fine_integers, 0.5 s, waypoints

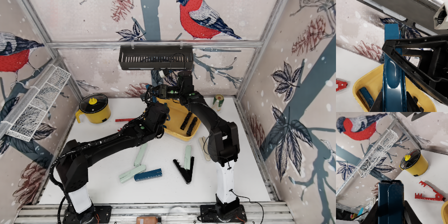R 476 24 309, 18 97 -14, 65 -22 -73, 29. L 423 3 277, 97 7 -23, 15 -91 38, 26. Camera -128 -54 869, 65 -1 -76, -1 -100 0
47613,2437,30944,-16876,-4837,-6829,2854,42303,292,27710,22536,5383,18012,2593

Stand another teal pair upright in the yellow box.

47616,2837,30344,-15868,-4667,-5817,5030,41509,899,27510,23740,5852,18705,668
